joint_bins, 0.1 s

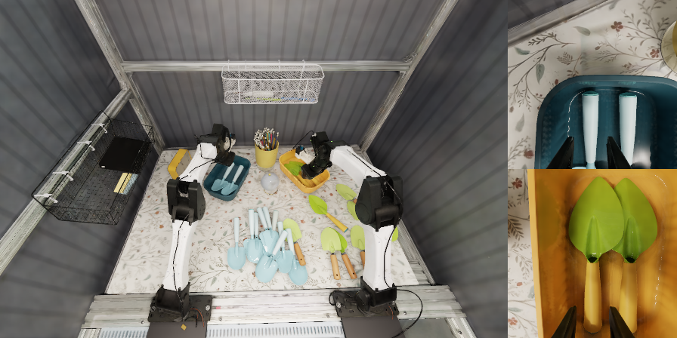R joints 10 129 111 -56 -6 -21, 495 -194 79, 26 18 -95, 54 -84 -1, 34. L joints -11 146 141 -59 4 11, 582 180 85, 41 -15 -90, -39 -92 -2, 33. Camera -49 60 799, 63 -1 -78, -2 -100 -1

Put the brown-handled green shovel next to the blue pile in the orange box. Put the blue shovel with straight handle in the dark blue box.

131 117 114 132 130 134 92 126 113 105 136 127 124 93
